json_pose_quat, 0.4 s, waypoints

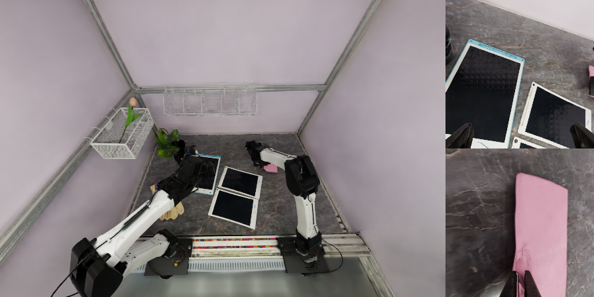R 460 -226 28, 37 -50 -79, -13 -86 49, 9. L 312 151 203, 75 -22 -62, 2 -94 34, 90. Camera -46 59 793, 63 0 -77, -1 -100 0
{"right": {"position": [0.460, -0.226, 0.028], "rotation": [0.261, 0.945, -0.014, 0.198], "gripper": 0.009}, "left": {"position": [0.312, 0.151, 0.203], "rotation": [0.156, 0.897, 0.079, 0.405], "gripper": 0.090}}

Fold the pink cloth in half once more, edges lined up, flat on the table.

{"right": {"position": [0.465, -0.222, 0.033], "rotation": [0.276, 0.936, -0.022, 0.215], "gripper": 0.000}}
